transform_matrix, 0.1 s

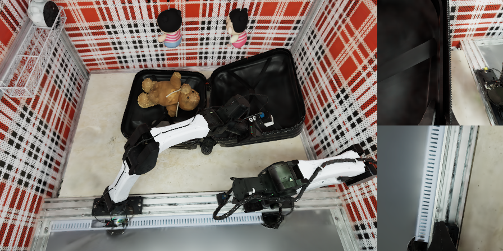R -25 -149 143, -7 36 -93, 99 16 -1, 0. L 203 -266 205, -10 -86 -51, -99 11 1, 7. Camera -166 17 930, 50 -1 -86, -4 -100 -1
right matrix: -0.144 0.987 -0.066 -0.025 0.919 0.158 0.362 -0.149 0.368 -0.009 -0.930 0.143; gripper: 0.000
left matrix: -0.042 -0.994 -0.101 0.203 -0.505 0.109 -0.856 -0.266 0.862 0.015 -0.507 0.205; gripper: 0.007

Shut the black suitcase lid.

right matrix: -0.143 0.987 -0.066 -0.025 0.919 0.158 0.361 -0.149 0.367 -0.009 -0.930 0.143
left matrix: -0.070 -0.996 -0.050 0.217 -0.382 0.073 -0.921 -0.257 0.921 -0.046 -0.386 0.253; gripper: 0.001
